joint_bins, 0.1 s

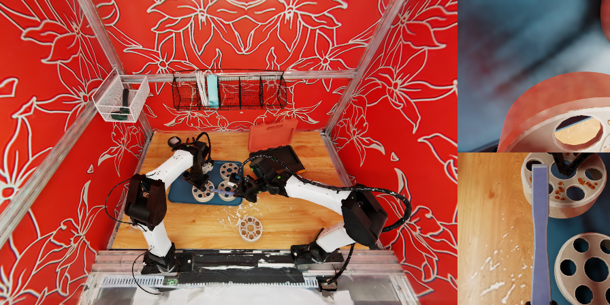R joints 42 85 53 -18 -28 -28, 228 9 130, 10 74 -67, 99 -16 -3, 12. L joints -23 103 81 -69 -2 14, 299 183 92, -1 3 -100, -61 -79 -2, 42. Camera -143 45 865, 64 -2 -77, -5 -100 -2

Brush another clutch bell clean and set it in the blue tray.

128 128 128 128 128 129 0 128 128 128 128 128 128 57
